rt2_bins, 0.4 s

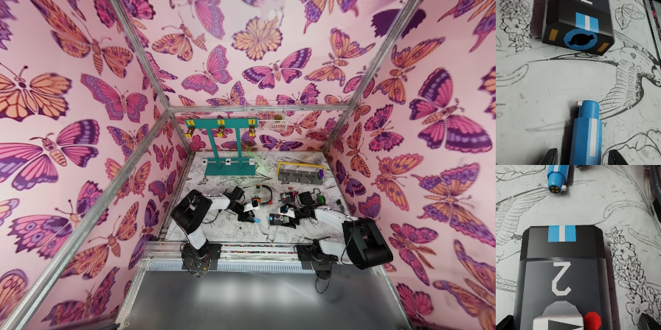R 174 -146 28, 4 72 -69, 100 -5 1, 83. L 168 30 21, -28 -73 -62, -92 3 38, 35. Camera -107 35 872, 63 3 -78, 2 -100 -2

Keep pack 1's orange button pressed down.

0 129 116 173 127 128 130 18 133 152 153 137 129 137 153
